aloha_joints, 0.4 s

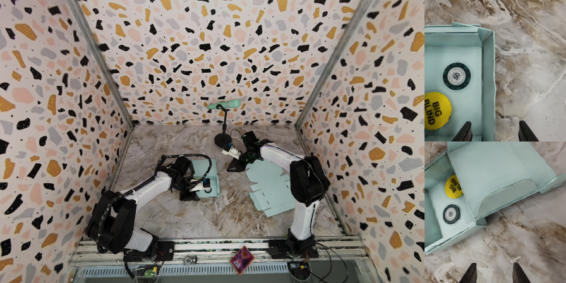R joints 22 113 82 -43 -36 -32, 355 -57 88, 0 63 -78, 86 -39 -32, 33. L joints -26 83 49 -41 27 58, 216 113 74, 0 -51 -86, -100 -3 2, 41. Camera -129 63 868, 65 -3 -76, -2 -100 2
[-0.451, 1.457, 0.850, -0.719, 0.478, 1.015, 0.44, 0.383, 1.976, 1.436, -0.749, -0.633, -0.560, 0.35]

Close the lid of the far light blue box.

[-0.451, 1.458, 0.850, -0.716, 0.476, 1.015, 0.44, 0.330, 2.085, 1.342, -0.448, -0.855, -0.866, 0.26]
